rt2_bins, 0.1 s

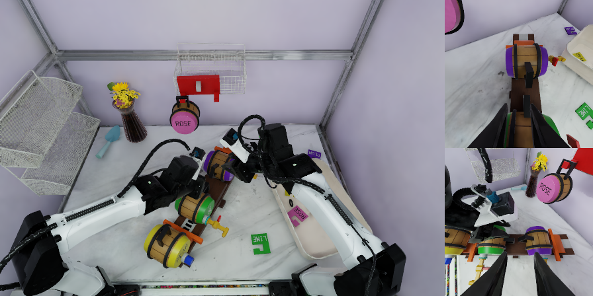R 311 -81 290, 45 70 -55, 86 -51 6, 38. L 318 19 187, 65 -33 -69, -47 -88 -1, 34. Camera -126 -55 884, 64 -1 -77, -2 -100 0

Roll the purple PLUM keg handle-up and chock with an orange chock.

0 134 124 126 126 129 127 153 129 125 125 129 129 128 165
